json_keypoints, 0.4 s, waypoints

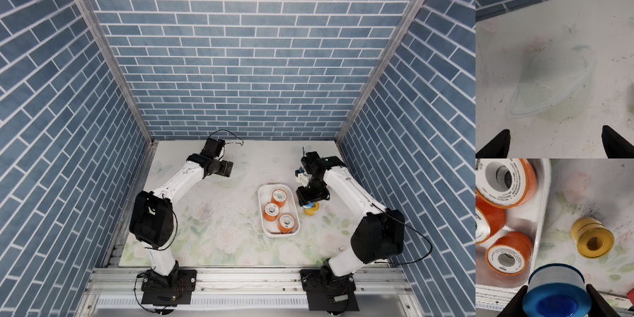R 266 -250 138, -4 0 -100, 30 -95 -1, 54. L 440 125 156, 56 -19 -81, -31 -95 1, 92. Camera -115 50 901, 63 -1 -78, 0 -100 1
{"right": {"points": [270.6, -249.9, 258.3, 254.9, -215.1, 138.7, 276.9, -285.8, 138.2]}, "left": {"points": [372.4, 148.2, 252.2, 422.1, 71.9, 156.0, 457.4, 178.3, 155.1]}}

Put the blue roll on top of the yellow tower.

{"right": {"points": [285.0, -288.9, 248.3, 279.1, -273.7, 128.3, 290.0, -304.5, 128.3]}, "left": {"points": [372.4, 148.0, 252.1, 421.9, 71.6, 155.7, 457.3, 178.7, 155.0]}}
